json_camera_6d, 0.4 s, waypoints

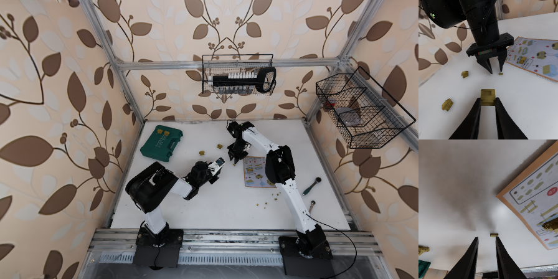R 140 120 999, -14 72 68, 67 58 -47, 28. L 48 140 917, 60 -28 75, 63 75 -22, 24. Camera 881, -4 -63 -78
{"right": {"position": [0.140, 0.120, 0.999], "rotation": [0.730, -0.389, 0.562, 0.669, 0.578, -0.467], "gripper": 0.028}, "left": {"position": [0.048, 0.140, 0.917], "rotation": [0.496, -0.603, -0.625, 0.628, 0.746, -0.221], "gripper": 0.024}}

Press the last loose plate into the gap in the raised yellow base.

{"right": {"position": [0.142, 0.124, 0.984], "rotation": [0.738, -0.355, 0.573, 0.660, 0.554, -0.507], "gripper": 0.028}, "left": {"position": [0.048, 0.140, 0.917], "rotation": [0.496, -0.604, -0.624, 0.629, 0.745, -0.222], "gripper": 0.000}}
